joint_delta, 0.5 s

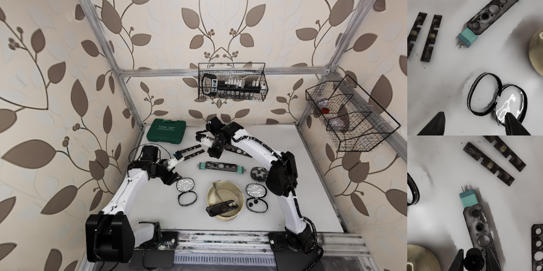R joints 40 126 121 -65 -6 -24, 369 41 164, 20 32 -93, 90 -43 5, 20. L joints -2 69 49 -46 28 45, 267 219 150, 36 -48 -80, -79 -61 1, 62. Camera -145 48 887, 66 4 -75, 1 -100 -4

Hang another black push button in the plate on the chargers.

R495643585501476416497 L500500500500500500501
